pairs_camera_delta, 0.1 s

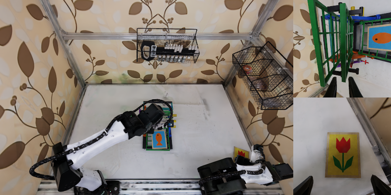R 522 344 800, 22 9 97, 92 30 -24, 93. L 18 107 752, 19 -1 98, -4 100 2, 18. Camera 898, 0 -63 -77

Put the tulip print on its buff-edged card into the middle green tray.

R: position x=+3 y=+0 z=+1 rotation rx=-0.1 ry=+0.7 rz=+0.1 grip=+1 | L: position x=+0 y=+0 z=+0 rotation rx=+0.1 ry=+0.1 rz=-0.1 grip=+1
